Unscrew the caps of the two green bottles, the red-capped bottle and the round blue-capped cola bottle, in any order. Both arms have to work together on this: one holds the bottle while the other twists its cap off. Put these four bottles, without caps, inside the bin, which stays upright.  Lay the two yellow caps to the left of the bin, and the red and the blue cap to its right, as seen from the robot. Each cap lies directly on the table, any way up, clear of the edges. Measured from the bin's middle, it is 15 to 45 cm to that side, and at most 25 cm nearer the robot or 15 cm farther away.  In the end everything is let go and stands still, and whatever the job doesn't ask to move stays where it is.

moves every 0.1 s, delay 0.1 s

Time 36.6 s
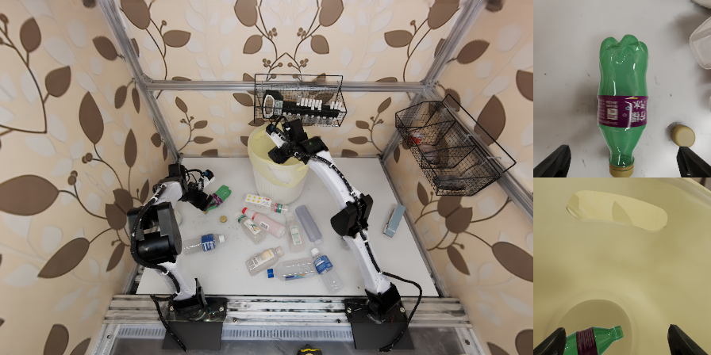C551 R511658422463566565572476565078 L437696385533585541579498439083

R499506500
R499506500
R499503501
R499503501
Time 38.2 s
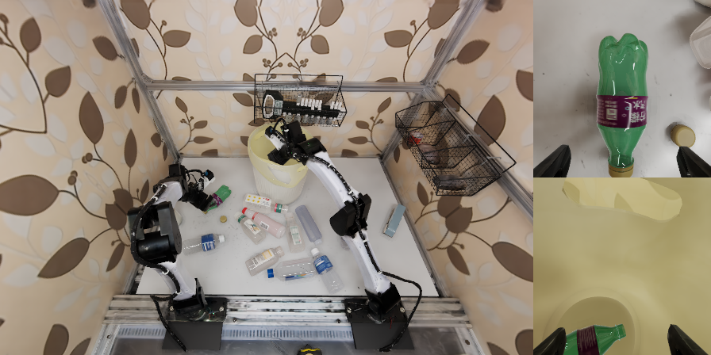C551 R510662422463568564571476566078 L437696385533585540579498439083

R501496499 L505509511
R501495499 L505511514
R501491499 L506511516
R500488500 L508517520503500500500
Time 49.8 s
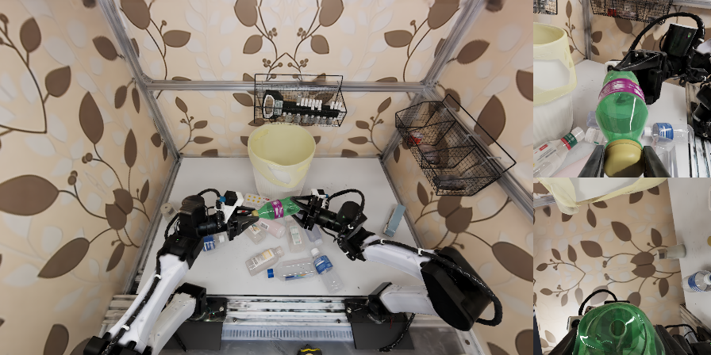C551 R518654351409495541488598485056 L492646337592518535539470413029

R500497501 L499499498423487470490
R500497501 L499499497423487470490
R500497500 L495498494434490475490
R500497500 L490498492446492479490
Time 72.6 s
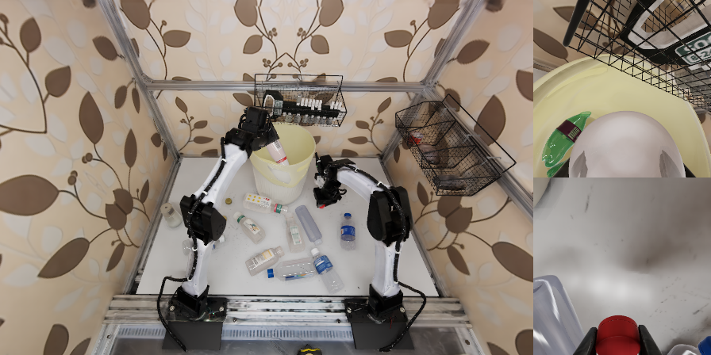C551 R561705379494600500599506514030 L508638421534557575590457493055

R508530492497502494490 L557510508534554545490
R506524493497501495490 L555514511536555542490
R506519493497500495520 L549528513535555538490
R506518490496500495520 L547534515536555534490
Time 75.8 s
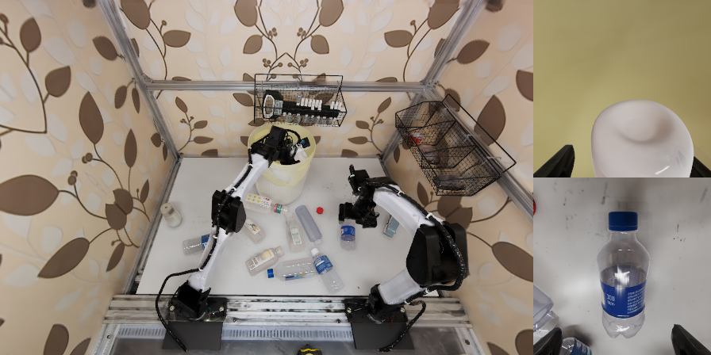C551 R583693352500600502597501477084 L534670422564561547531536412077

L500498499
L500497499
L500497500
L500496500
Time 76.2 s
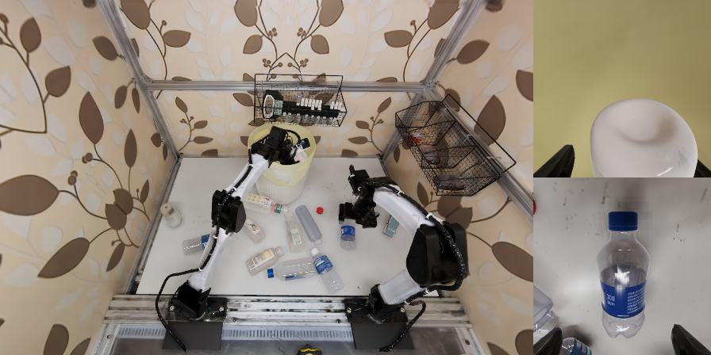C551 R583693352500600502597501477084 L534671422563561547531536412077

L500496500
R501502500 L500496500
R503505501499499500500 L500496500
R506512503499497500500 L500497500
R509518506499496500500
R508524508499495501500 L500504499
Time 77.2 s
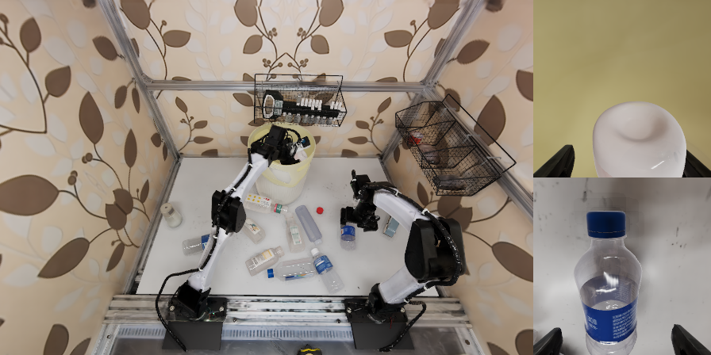C551 R587703351500600498598500479084 L534669422564560548531537412077

R498536511502498501500 L500504501
R498523513503498501500 L500503501
R498514511503498501500 L500501501
R498509509502498501486 L499486499503500498500
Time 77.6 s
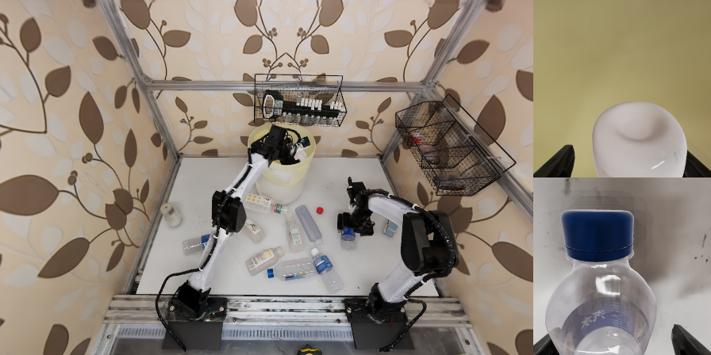C551 R587711352500600499598500479084 L535669423564560548531537412077

R499508506501498501486 L498471496505500497500
R499507504500498501492 L496454493508500496500
R499507502 L496425493513499492500
R499506502499498501460 L486401488512493487500
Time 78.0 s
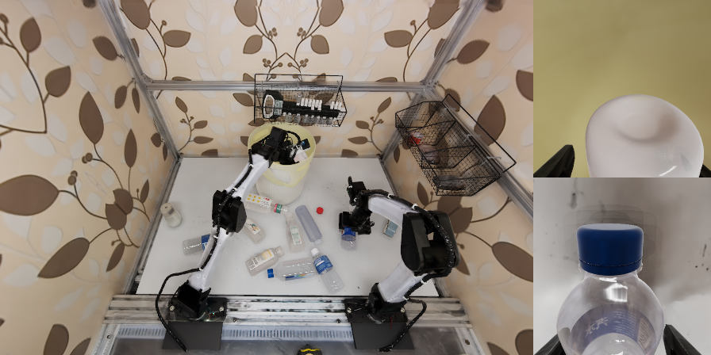C551 R587711353500600501598500479071 L534669422564561547531536412077

R499505502499498501460 L478389485509487483500
R499503501499499501477 L466389478500477477500
R499503501499499500482 L456393475494468472500
R499498501499500500482 L446420463487459470500
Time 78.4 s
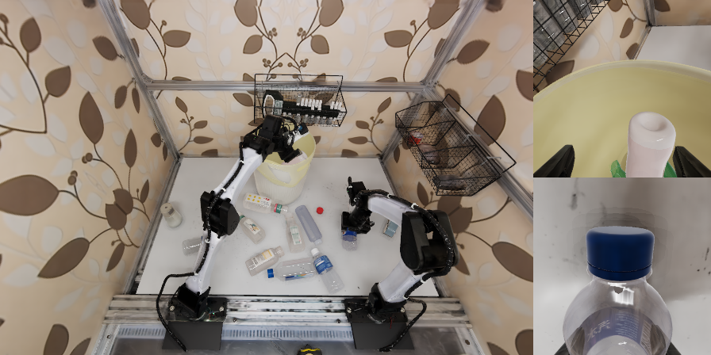C551 R587711353500600501598501480050 L528642415564552557549530418077

R499494501499500500482 L443439455484452468500
R499476501 L445460442490450469500
R499458501 L450467437498449469500
R491439505501504501490 L459481431504452463500
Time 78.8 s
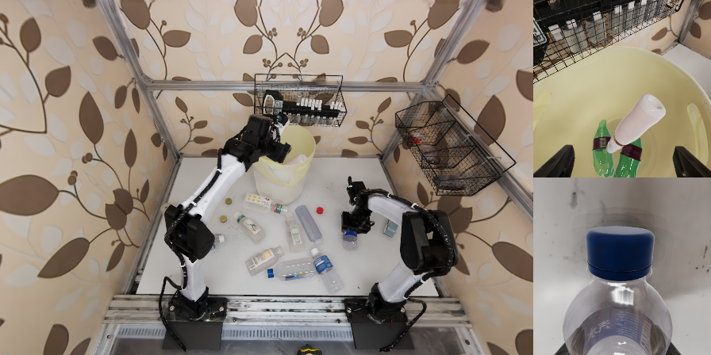C551 R587709353500600498598500480050 L512634396545552572583504445077

R483427505503508502490 L463485433509454456500
R460430502502521504490 L472501440508459445500
R439438499500532506490 L483512447506464436500
R425449496499543507490 L494522451502471433516
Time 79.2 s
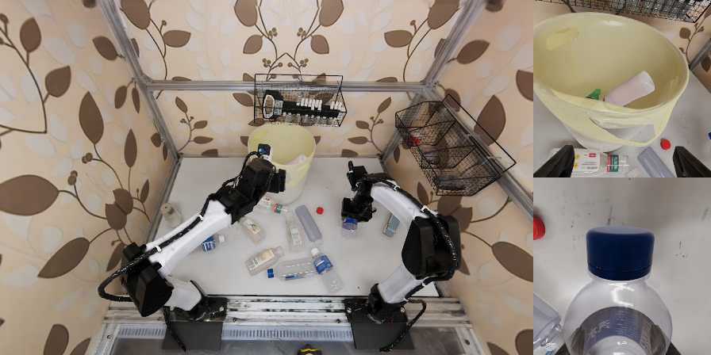C551 R577689358498600505595503470050 L506642371534539586593471477077

R421456496497551508490 L499528452500477432516
R422462497497556509490 L500526450498482432509
R423464498497560510490 L499524448497485430500
R429464497499558511490 L507513459493490429500
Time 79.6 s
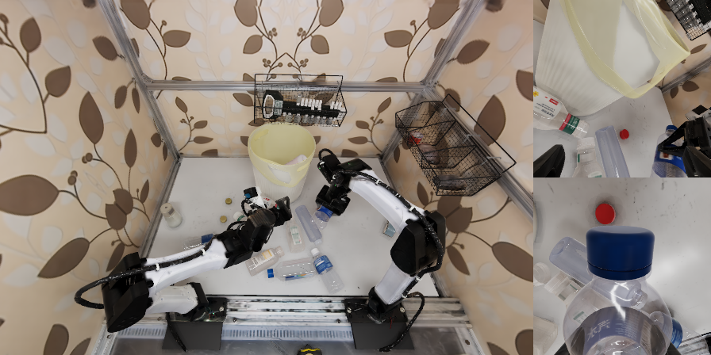C551 R550676359492599508574512433050 L510661351538528588568427493093

R434465497499556512490 L515505470489494429500
R457475497499544510490 L519492500491495444500
R476483497498532507490 L519490521494496460500
R493492497498521503490 L516487532498497474500
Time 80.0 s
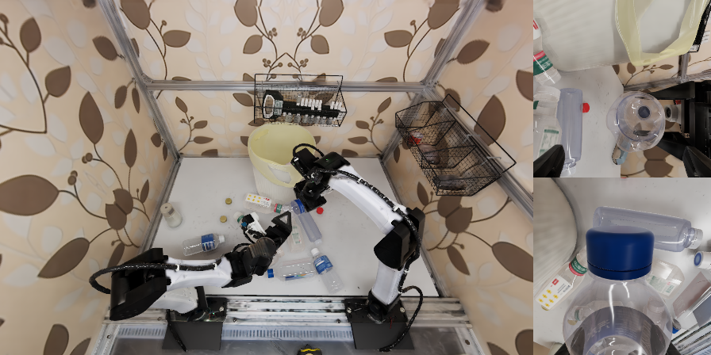C551 R532669358486598513539518410050 L516667346546518587526404506093

R498493499499513502490 L516482535501498482500
R499493501500507501490 L512480525502500486487
R499493501500504501490 L509483515503501490487
R499493501501503500490 L503487506502500493492
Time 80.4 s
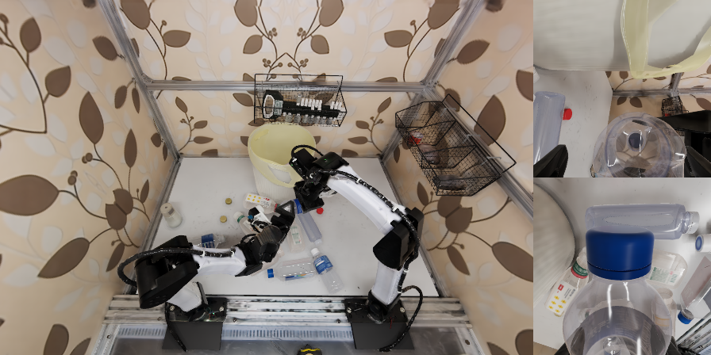C551 R532669358486598513531516406050 L521666356546514588516402508081

R499493501 L501489503502500494500
R499494500 L499489502502499495500
R499497500 L498490502502499495500
L497490502502499496500
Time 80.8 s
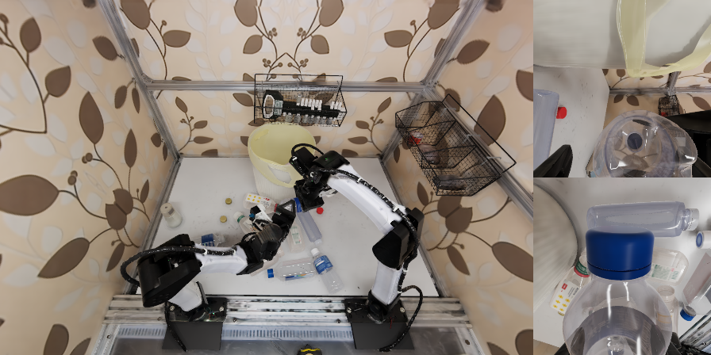C551 R532667358486598513528517406050 L521666356547513587514401508081

L497491502502499496500
L497492502502499496500
L498493501501499497500
L498495500
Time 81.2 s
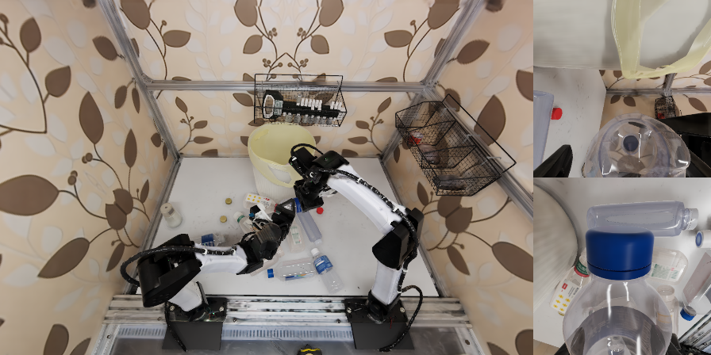C551 R532667358487598514528517406050 L521664356547511588511401506081

L498498500
L498498500
L498498500
L498498500
L498498500
hold
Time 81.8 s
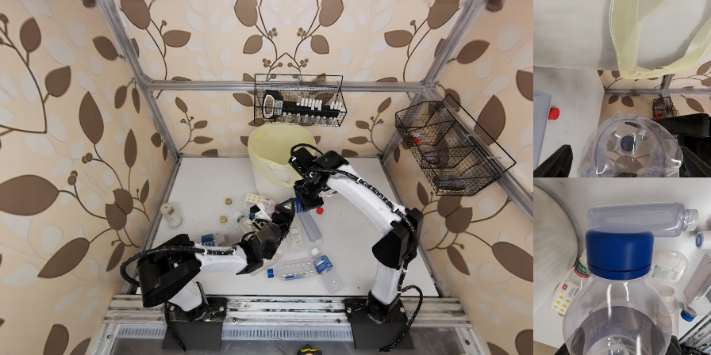C551 R532667358487598514528517406050 L521663356547510588510401506081

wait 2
L500502500
L500502500
L500502500
L500502500
L500502499
L500502500
L500502500
L500502499
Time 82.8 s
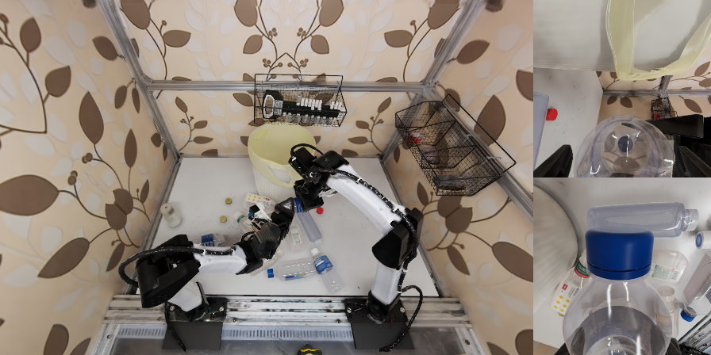C551 R532667358487598514528517406050 L521663356546510588510401506081

L500502500500500501460
L500501500500500500460
L501501500500500500468
L501500499500500500481
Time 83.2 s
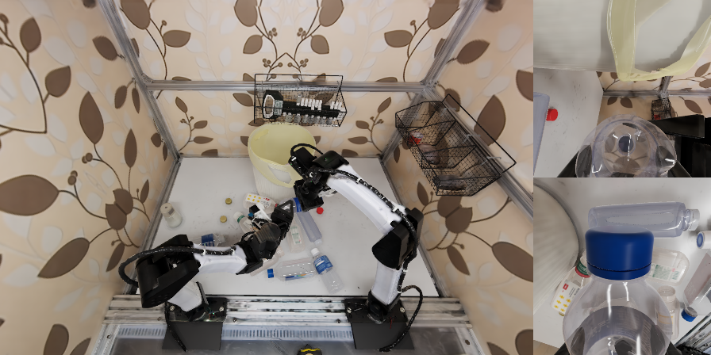C551 R532667358487598514528517406050 L521663357546510588510401506050

L501500500500500501481
L501500500500500501481
R501500499500500500540
R501500499500500500540
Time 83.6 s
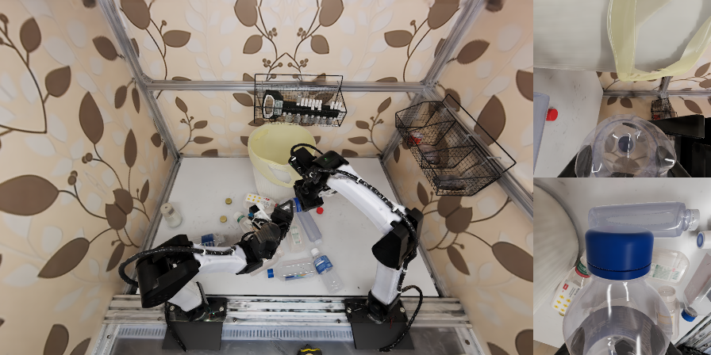C551 R532667358487598514528517406060 L521663357546510588510401507050

R510498501499500501534 L501499500501501499490
R519495504499499502507 L500496500501502498490
R525482500497495512500 L498489498502507490490
R528469494495490521500 L497482497503513483490
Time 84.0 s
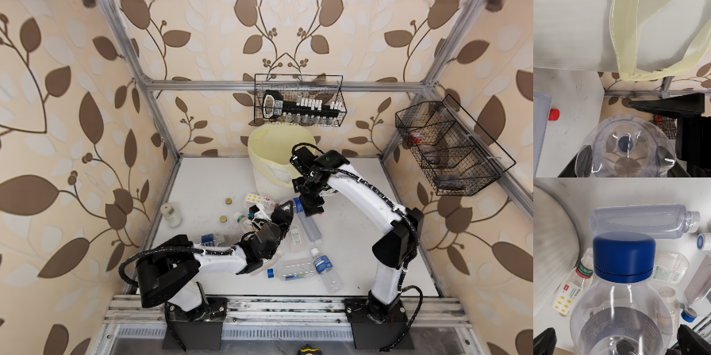C551 R534667360485598513528517406093 L521663357547511588510401507050

R523453483498485530500 L494474495504518476490
R515444474501480536500 L495466492504522470490
R506440467508476539500 L497460488505525467490
R499439464513473540500 L499458485506527465490
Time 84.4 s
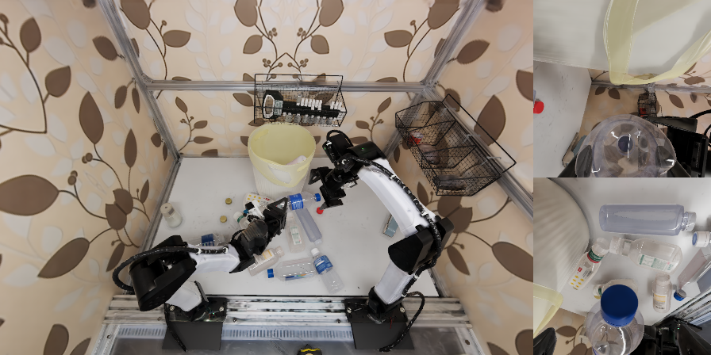C551 R544652359456589512530527409093 L517659358558500581491401506050

R491445467521470544500 L500460483506525468490
R485449473528469548500 L501463482506524472490
R483463482527473543463 L503475484504518480490
R485471493525478538463 L502485486503513487490
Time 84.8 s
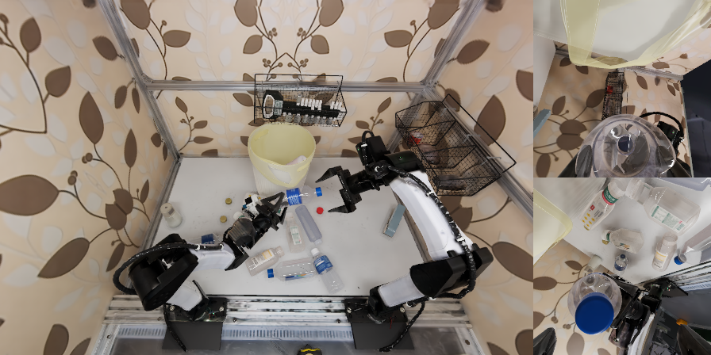C551 R545641349424564511533554422077 L516650357569480570467406506049

R487477499519485527479 L502491489502509492490
R490481499514489518500 L500494492501506495490
R493482498511493512500 L499497494501504496490
R495485497509495509500 L499498495501503497490
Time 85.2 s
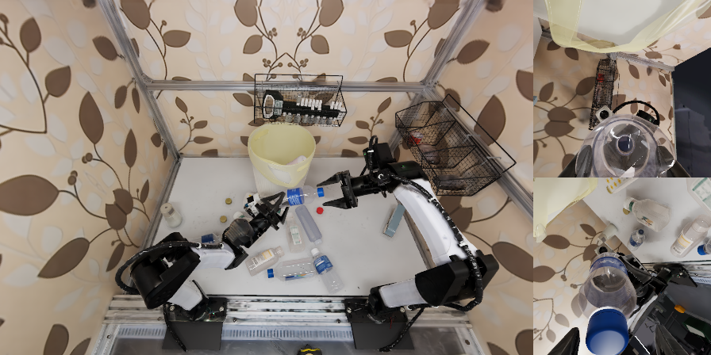C551 R542639350413548509530567432057 L516648355572477566463407508049

R497488496507496507500 L499498496501502497490
R498489496505497506500 L499499498
R499491496504498505500
R499494497503499503500
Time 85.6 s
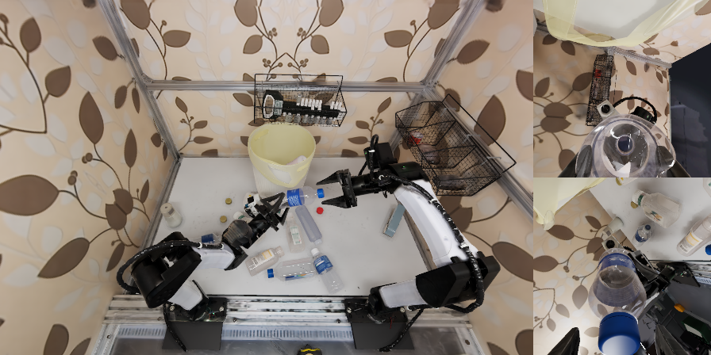C551 R541636350410544509528572436057 L516647354572474564461408508049

R500498499
L500502500
L500502501
R500502501 L500502500
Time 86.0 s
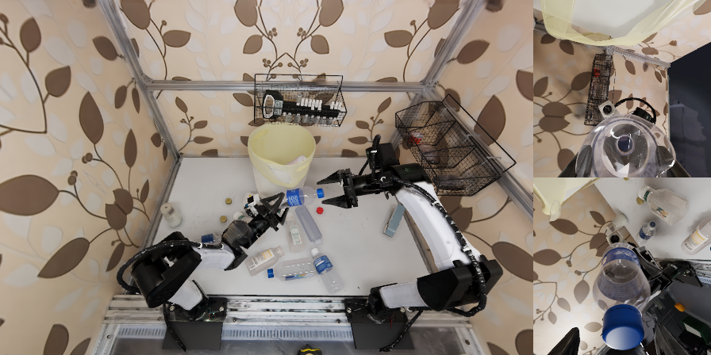C551 R541635349410542509528574438057 L516647354572474564460408508049

R500502501
R500502501
R500502501
R500503501
R500505501
R501508502
R502510503
R501507503501500500500
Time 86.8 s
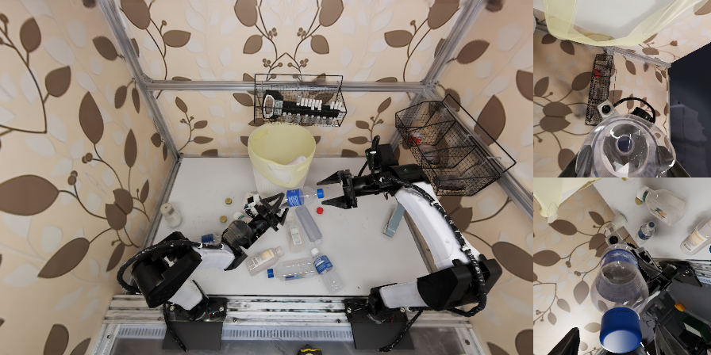C551 R541637349410542509528573437057 L516648354572474564461408508049

R501503503
hold
R500499501
R500499500501500500460
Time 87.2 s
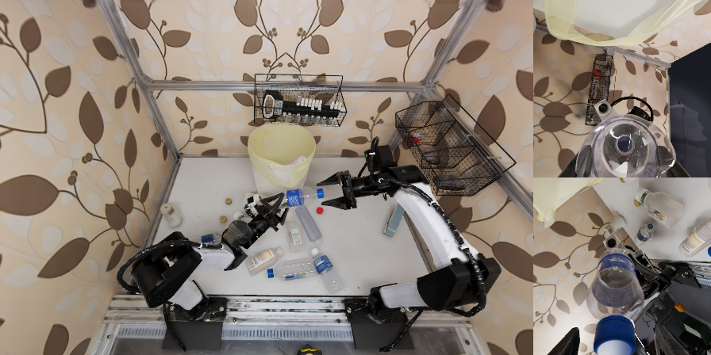C551 R541638350410542509528573437057 L516648354572474564461408508049

R500499500501500500460
R500499500501500500476
R500499500501500500486
R500499500509496499486
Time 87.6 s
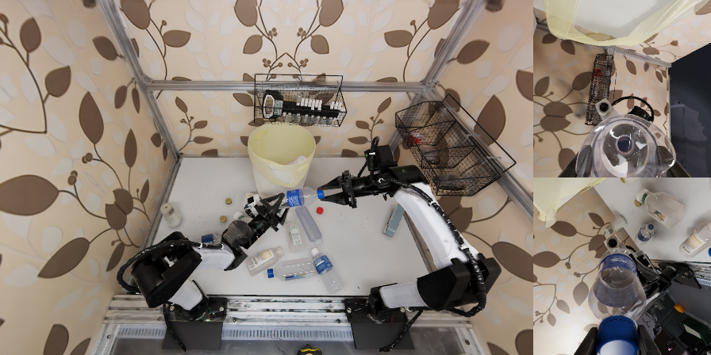C551 R541638350410542509527573438029 L516648354573474564461408508049

R500499500518492498486
R501499500537483496490
R501499500553475495490
R501498499565470493490
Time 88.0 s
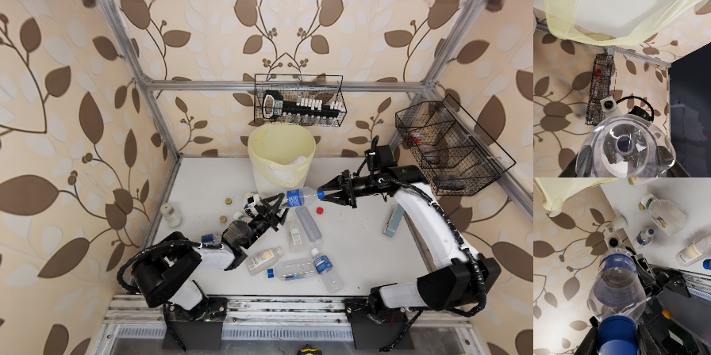C551 R541638350410542509536586463029 L516648354573474564461408508049

R502498499571467493490
R502498499573466493490
R502498499574466492490
R503498499574466492490
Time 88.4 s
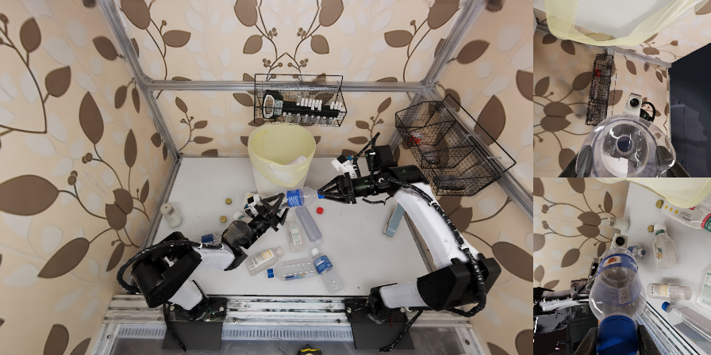C551 R541638350410542508542583537029 L516648354573474564461408508049

R503497499575465492490
R503497498575465492490
R502497497574465492490
R506494496563470493490
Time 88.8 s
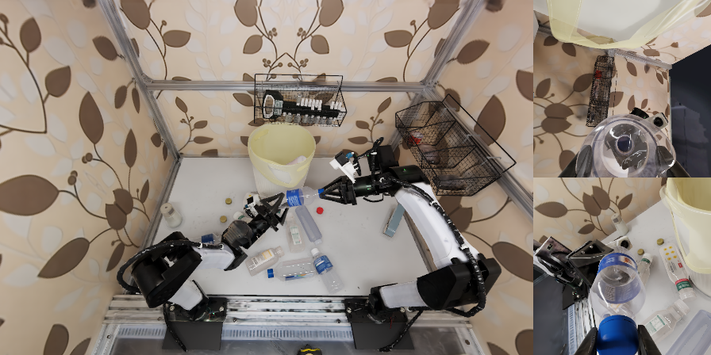C551 R542637351410543509524530592029 L516648354572475565461408508049

R511492496551475494490 L501498500
R513490495532484497490 L501498500
R511491495517490498490 L501498499
R505496494505494500490 L501498499
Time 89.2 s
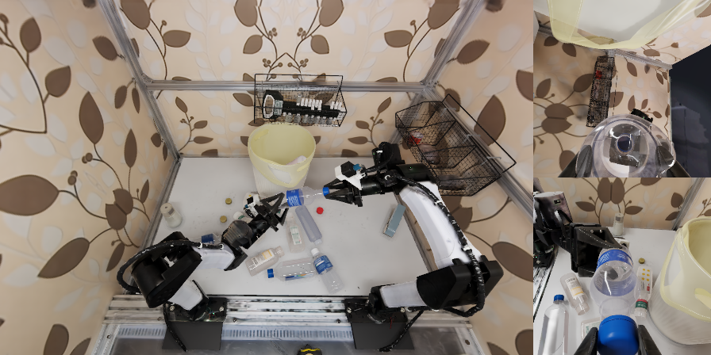C551 R546635351411544512506485599029 L516648354572475565461408508049

R501498494499496501490 L500498500
R499498495496497501490 L500498500
R499498496495498502490
R499497497495499502490
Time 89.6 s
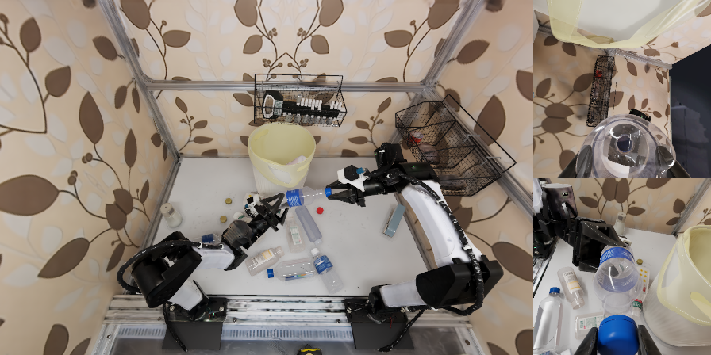C551 R546635350411544510502482598029 L516648354572475564461408508049

R499497497495500502490
R499497498496500502490
R499498499497500501490
hold
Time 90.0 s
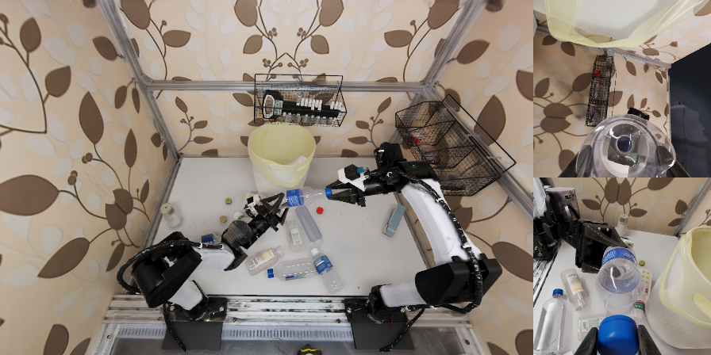C551 R546634350410543509502484599029 L516648354572474564461408507049

hold
hold
hold
hold
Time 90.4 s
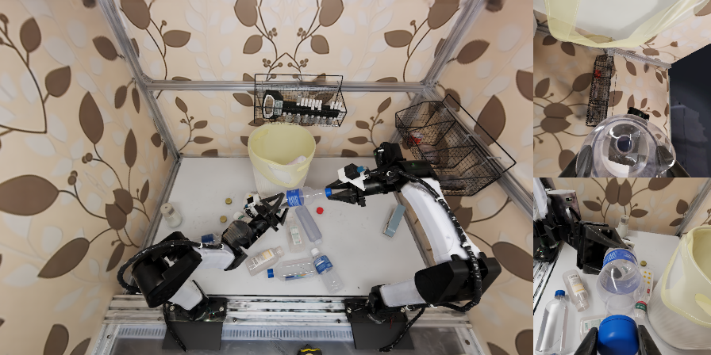C551 R546634349410543508502485599029 L516648354572475564461408508049

R504499500
R508498501499501499490
R516514511491506491490 L501490509504495505490
R522531521484510484490 L501480518509491509490
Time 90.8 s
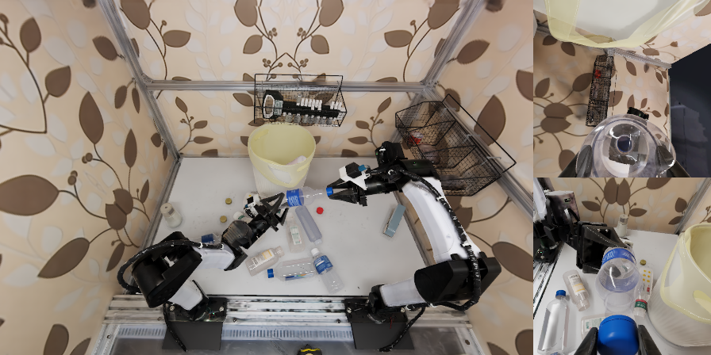C551 R548634351410543509504488599029 L516648354572474564461408507049

R528556532475516474490 L500459534516482518490
R533573539469521466490 L496445546522475526490
R536581541468524461490 L490440557522469536490
R539582541470526459490 L487446562520466543490
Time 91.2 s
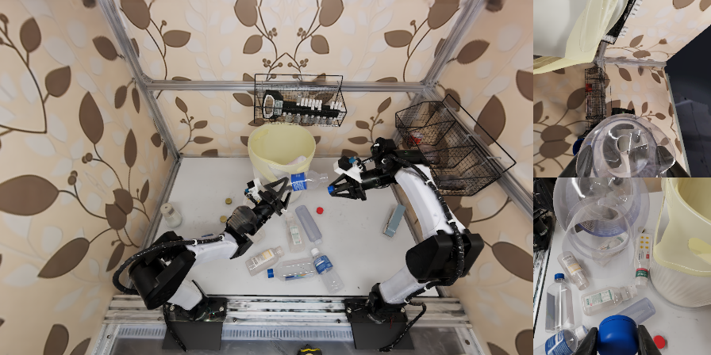C551 R555651363425565507520513597029 L518628366564469570475405480049

R542581540473528457490 L485468570513465554490
R542579540477528456490 L485486576507465563490
R544578542482529455490 L491515581500470571490
R546576543486529455490 L497539581494475577490
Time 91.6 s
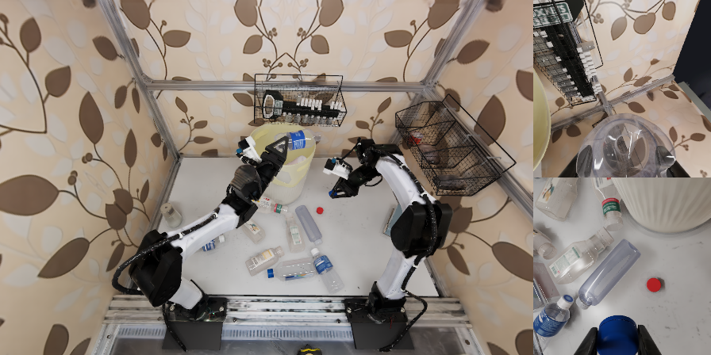C551 R565675375455589499551527582029 L514606388548477584526412461049

R545574540491528456490 L504561574490485581490
R543570539496525458490 L509570566488494583490
R533562527500518468490 L511579554488505581490
R524555519503511478490 L512584545487513579490
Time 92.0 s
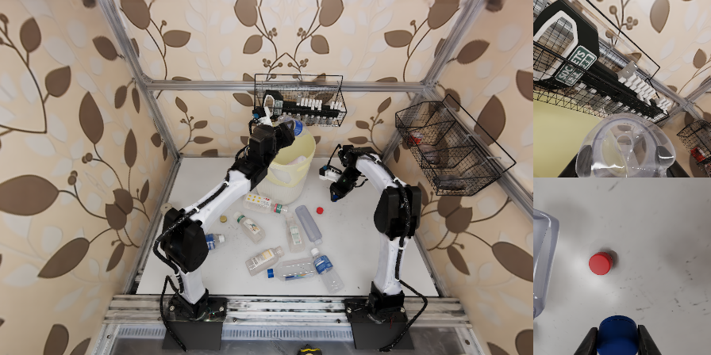C551 R574699385488599493576514563029 L519617413541512590581450469049

R517543511504505486490 L506596533484519574490
R512537505503502490490 L501604525482522569490
R509528504502500492490 L491608511481521559490
R508521502502499493490 L484605502480519551490
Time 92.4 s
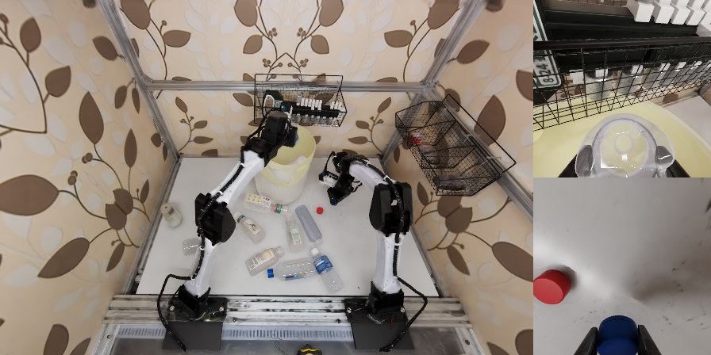C551 R577709387494600496580507559029 L524641427538545581590502456049

R507514501501499494520 L481589493482516540490
R507512499500499494520 L482566492486514531490
R507510498499498494516 L485543490490510521490
R507510497499498494500 L488524492493507514490
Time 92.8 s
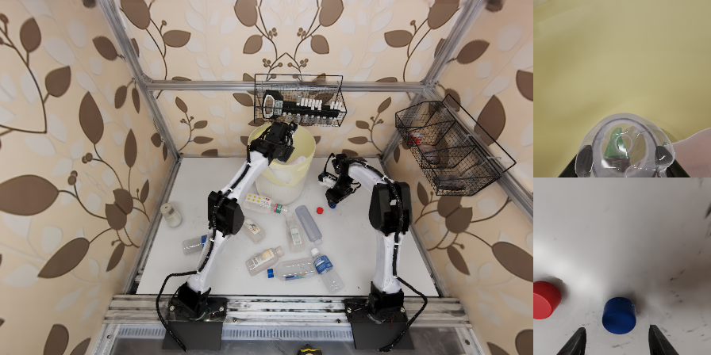C551 R577710389495600498580506559047 L520664426530566568579523443049

R507501496499498494500 L491513493495504509490
R507492496499498494500 L492509495496502506490
R506473497501498495500 L492512494495501505530
R505455498504498496500 L492513495495500505530
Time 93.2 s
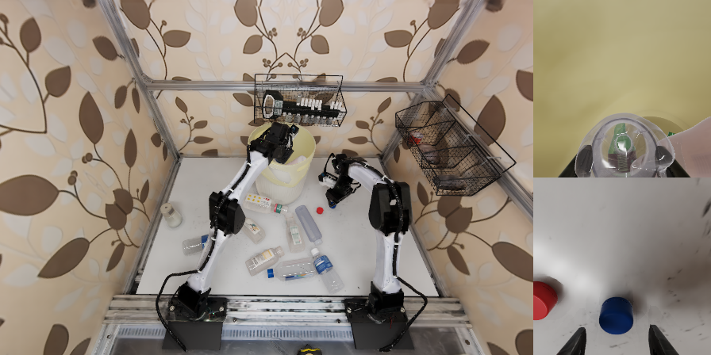C551 R578710388496600497581505559047 L520664426530568567576526440057

R504441501519499498540 L492512495495500504521
R503431502533499500540 L492512495495500504500
R503438501535499500529 L493511496496500504500
R501449511533499500508 L495509497497500503500
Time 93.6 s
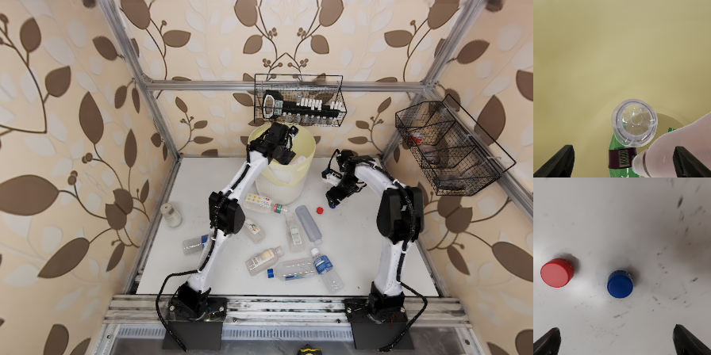C551 R579695384495599514581496559090 L518666425529570566575526439078

R500472519523499499505 L498507498
R501491515513499498500 L500505499
R501496510508500497500 L500504499
R502496507506500497500 L501503500
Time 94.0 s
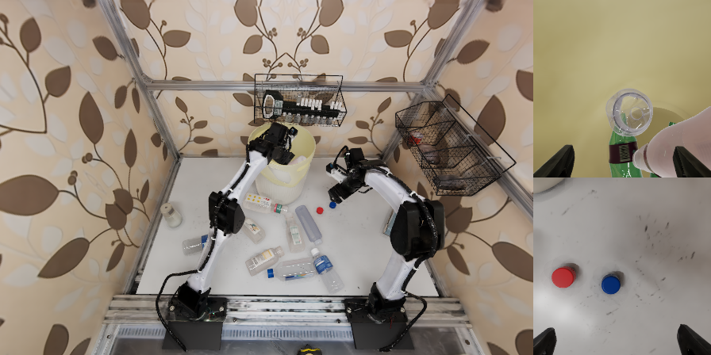C551 R578689387493595529581488558094 L518667425528571564574526438078

R502495506505500497500
R502495505505500497500
R502495504504499497500
R501495502503499498500
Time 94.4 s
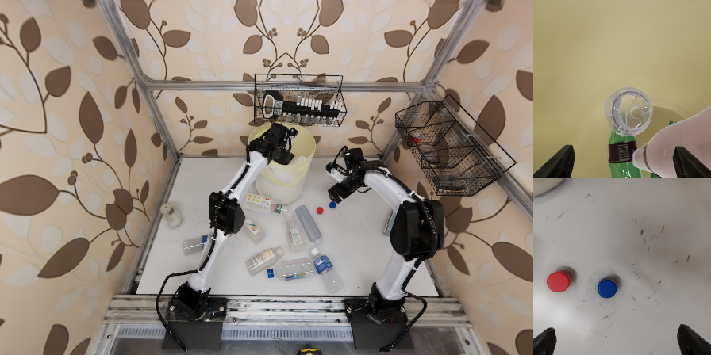C551 R578690388495595531581485557094 L518668425528572564574526438078

R501494501503499499500
R501494501
R500496500
R500498500
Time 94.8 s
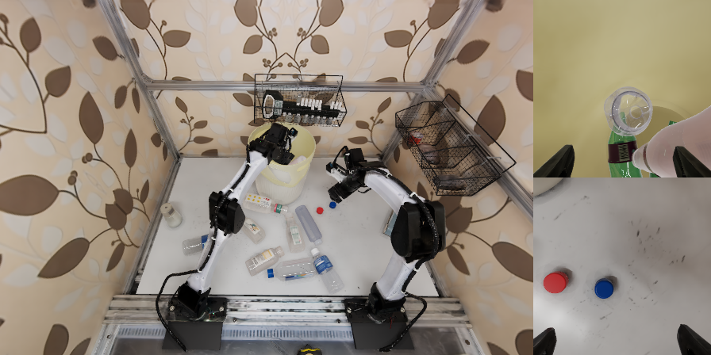C551 R579688389496594534580483557094 L518668425528572564574526438078

hold
L501498500
L500498500
hold
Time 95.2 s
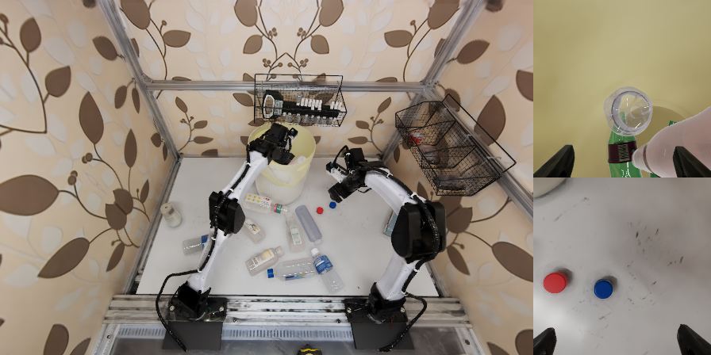C551 R579688389496594534580483558094 L518668425528572564574526438078

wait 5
L500493500501499498500
L500488500502499497500
L500470499505497494500
L499453498508496490500
L498434495510494486500
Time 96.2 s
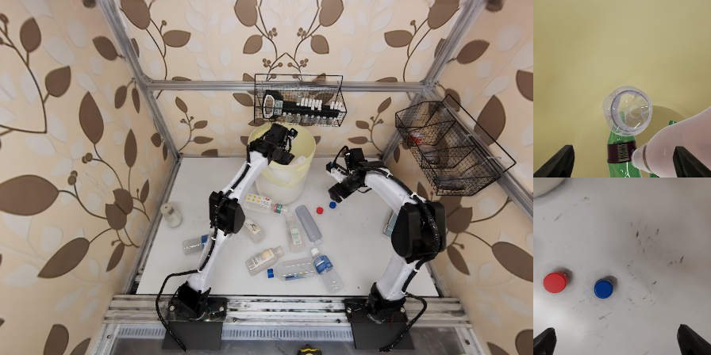C551 R579688389496594534580483558094 L518668425528572564575525439078

L497417491512492482500
L493400478511488475500
L488391466509485470500
L474403453508487473500
